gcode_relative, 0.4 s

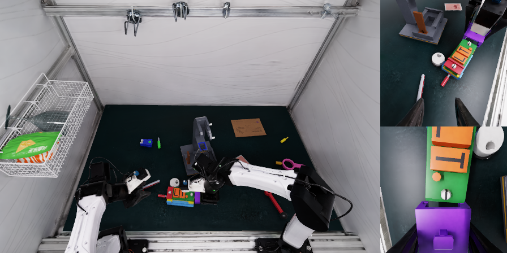R 188 -9 65, 2 25 -97, 100 -2 1, 60. L 190 221 124, 37 -67 -64, -88 -48 -1, 46. Camera -121 56 877, 64 -1 -77, -1 -100 1

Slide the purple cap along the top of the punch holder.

T1 G91 G1 X0.0 Y3.2 Z0.4 A-0.1 B-0.1 C1.4 S56.4
T2 G91 G1 X0.0 Y0.0 Z0.0 A0.0 B0.0 C0.0 S46.2
